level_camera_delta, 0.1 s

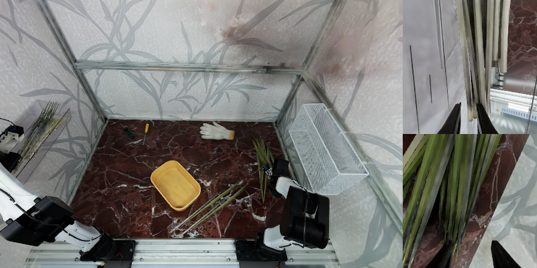R 432 852 371, 55 81 22, 73 -59 35, 44. L -614 537 296, -41 88 25, 90 43 -3, 20. Camera 895, 2 77 64, 100 -3 0

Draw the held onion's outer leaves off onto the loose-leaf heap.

R484458506504488507501 L548453505527509506501
